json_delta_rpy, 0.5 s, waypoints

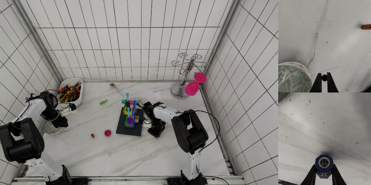R 266 -173 29, -11 -14 -98, 80 -60 -1, 28. L 299 377 102, 3 -17 -98, -70 -71 10, 8. Camera -126 -65 893, 65 0 -76, 0 -100 -1

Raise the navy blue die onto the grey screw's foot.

{"right": {"position": {"x": -26.7, "y": 19.9, "z": 42.8}, "rotation": {"roll": 16.1, "pitch": -11.7, "yaw": -1.4}, "grip": 0.00}, "left": {"position": {"x": -16.2, "y": -85.3, "z": 15.3}, "rotation": {"roll": -7.4, "pitch": -6.9, "yaw": -9.9}, "grip": 0.00}}
